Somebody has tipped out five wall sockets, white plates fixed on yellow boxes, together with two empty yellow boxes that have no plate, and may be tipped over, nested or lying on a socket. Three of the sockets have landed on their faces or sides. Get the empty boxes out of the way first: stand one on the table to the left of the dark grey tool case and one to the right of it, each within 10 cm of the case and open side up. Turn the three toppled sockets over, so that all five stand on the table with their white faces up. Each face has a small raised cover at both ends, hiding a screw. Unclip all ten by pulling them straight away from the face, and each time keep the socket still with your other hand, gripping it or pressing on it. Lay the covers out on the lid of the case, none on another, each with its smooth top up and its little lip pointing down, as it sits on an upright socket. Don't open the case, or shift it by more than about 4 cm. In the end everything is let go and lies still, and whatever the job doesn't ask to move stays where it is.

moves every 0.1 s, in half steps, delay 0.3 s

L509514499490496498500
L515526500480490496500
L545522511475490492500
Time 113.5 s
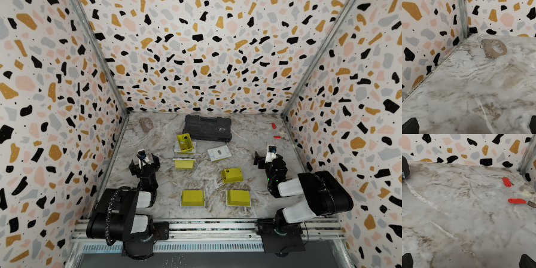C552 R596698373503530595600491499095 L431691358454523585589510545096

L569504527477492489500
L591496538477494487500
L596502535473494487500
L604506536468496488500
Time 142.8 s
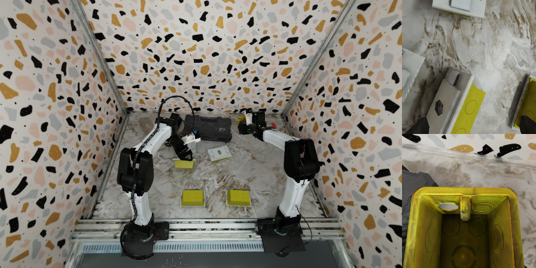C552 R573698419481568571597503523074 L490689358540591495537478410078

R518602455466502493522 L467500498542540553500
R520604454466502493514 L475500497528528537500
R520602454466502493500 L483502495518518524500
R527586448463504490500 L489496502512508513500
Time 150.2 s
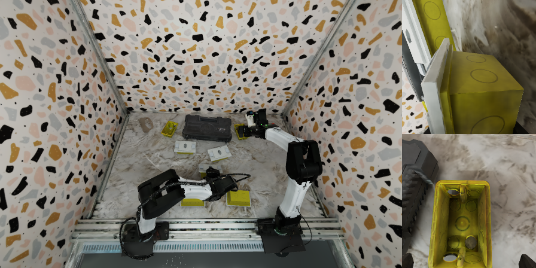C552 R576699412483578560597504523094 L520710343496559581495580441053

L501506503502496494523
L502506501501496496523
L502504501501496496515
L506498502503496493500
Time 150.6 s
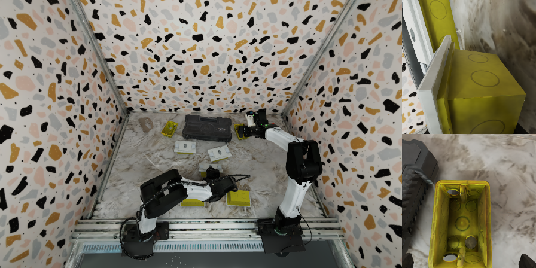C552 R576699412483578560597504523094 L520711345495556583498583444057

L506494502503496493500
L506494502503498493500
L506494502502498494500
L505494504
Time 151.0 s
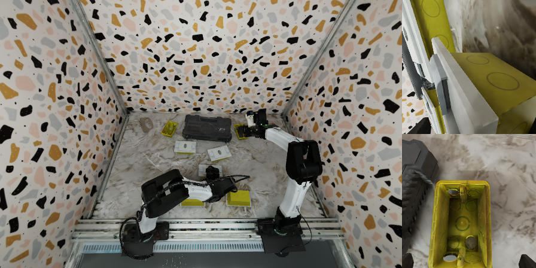C552 R576699412483578560597504523094 L520712344494556582498583444075

L495484485500498500500
L487474467500496506500
L487460450500496506500
L488444442500496506500
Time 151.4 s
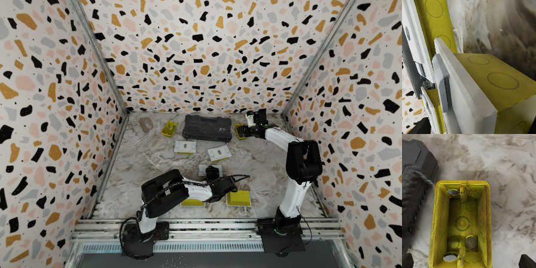C552 R576699412483578560597504523094 L520712344495556583500583444075

R475496486504486506494 L489430446
R449490471509472510494 L489422453503496503500
R424480430510454513492 L487412461501498503500
R403450402518442515495 L489406468500500500500
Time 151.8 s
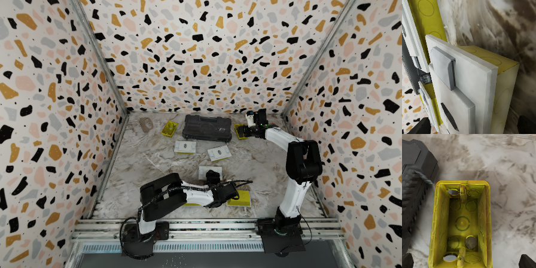C552 R576699412483578560597504523093 L520710336494558581498581442075

R385424377523432518500 L492422488488502487500
R379418371527430519500 L493444502478506474500
R382434363525428518500 L471466530463508464500
R386452359521430517500 L451480554453508456500
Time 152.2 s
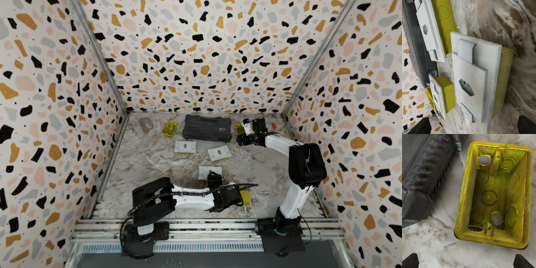C552 R568704398470579553592508539085 L521700330496558581500581442075

R389462356519430518500 L431484565448508452500
R390464354519430518500 L437480563448510445500
R392464353519432518500 L442476555448512445500
R392464353518432520500 L443476546448514447500
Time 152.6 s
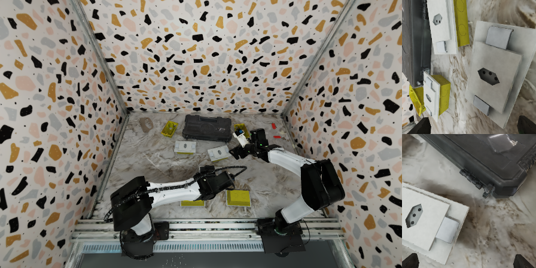C552 R552698375448572545573510568085 L514694337505571571518569430075

R394466353518434520500 L443474546448514445500
R395470356517434522500 L445466552450512442500
R396478354515436521500 L449466559455508444500
R398484355514436520500 L450472558458504447500
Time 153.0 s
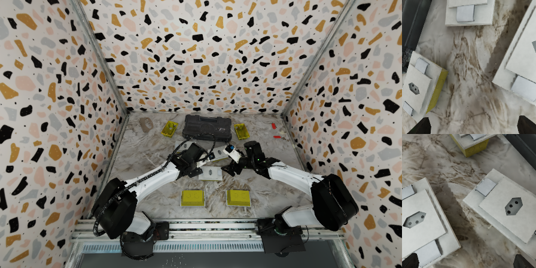C552 R535696351431567529545508589085 L498692351519583552540542419075

R403492370512444518500 L471476547470504456500
R405496387512452518500 L490476541480502464500
R402504427509470514500 L530484533494504478500
R398508460506484511500 L557490531503504488500
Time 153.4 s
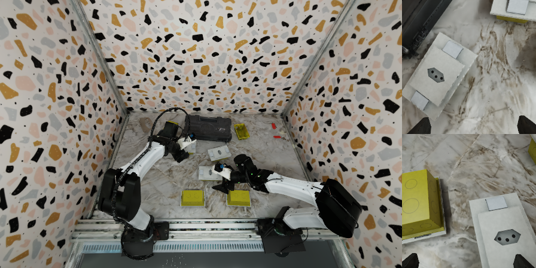C552 R520697328421561506512505599085 L483688366536585538555513418075

R417504487504496506500 L563500514503506493500
R431488501502500505500 L559502504502508494500
R457474507502502507500 L535496503504506495500
R473476504500502506500 L517490505504504495500
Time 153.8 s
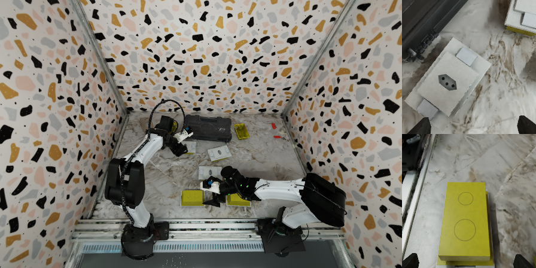C552 R506703313421561492493503600085 L485689372542584534558504419075

R484480502500502506500 L509488506504504495500
R485482500498500506500 L507490503
R485482500500500506500 L507490503503504497500
R486482499500500506500 L507490503503504497500
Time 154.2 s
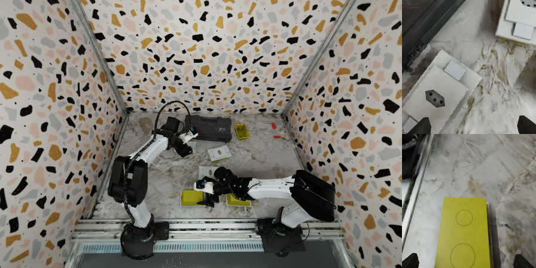C552 R501703314421561493493502600085 L489691372543584533557503418075

R487484499500500506500 L507490503
R491486501 L507490503
R495490502 L508490501
R497494501 L506490500
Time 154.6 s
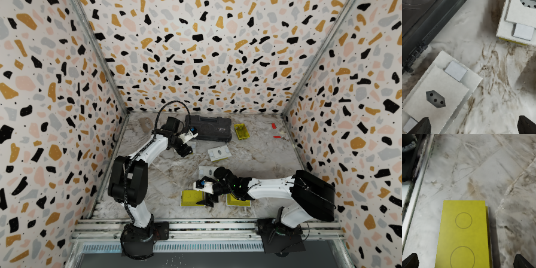C552 R500702314420560493493502600085 L490690372543584533557503418075

L506492500
L504494501
L504494501
L502496501
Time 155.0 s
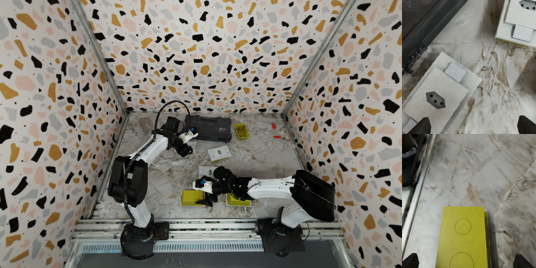C552 R499701314419559494494502600085 L490690372544583533557503418075

hold
hold
hold
R493506497501498503500
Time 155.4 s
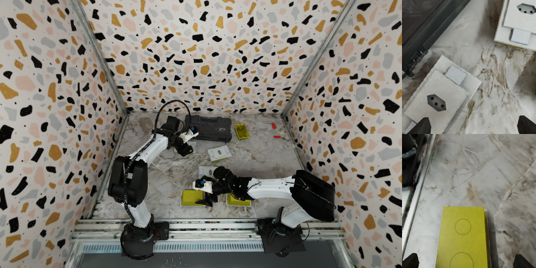C552 R499701314419559494494502600085 L490689372545583534556503417075

R483510495502498505500
R479530494
R480550492499500502500
R487554495497500497500
R496552494496502494500
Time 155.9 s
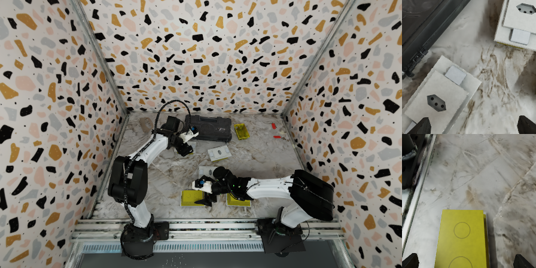C552 R498701314418557494493501600085 L490689372545583534556503417075

R499532497
R498514499501502498500
R499508502
R501508503
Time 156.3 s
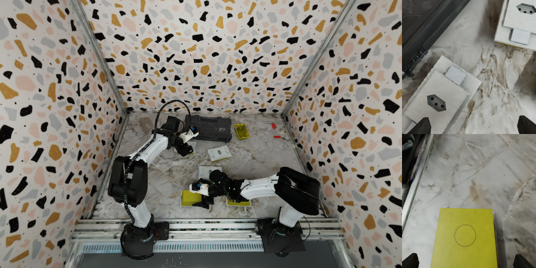C552 R495708313419558492492503600085 L490689372545583534556503417075

R502508501501502498494
R502510501501502498494
R502510501501502498488
R504512501501502496488
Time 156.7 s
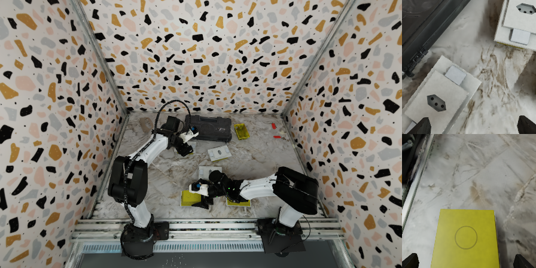C552 R495708313419558492492503600083 L490689372545583534556503417075

R504512500500502496488
R504510500500502496488
R504508500499500497488
R505506498499500497488
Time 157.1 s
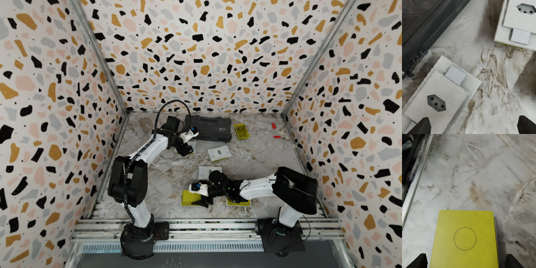C552 R494709313419557492492502600068 L490689372545583534556503417075

R504506500499500497488
R503506497499500497494
R503506497499500497494
R503506499499500497494
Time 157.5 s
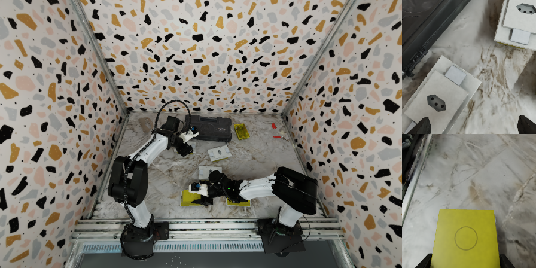C552 R494709313419558493492502600057 L490689372545583534556503417075

R503506499499500497504
R503506499
R503506499
R503506499
R503506499
R503506499
R503506499
R503504499
R503506499
R503506499
R503504499
R503504499
R503504499
R503504499
R503504499
R503504499
R503504499
R503504499
R503504499
R503504499
R503504499
R503504499
R503504499
R503504499
R513494494495500491500 L488492487496504499500
R523482490491500484500 L475484475493508495500
R525440486489500485500 L454476475493508495500
R520396486488502491500 L436466483498506495500
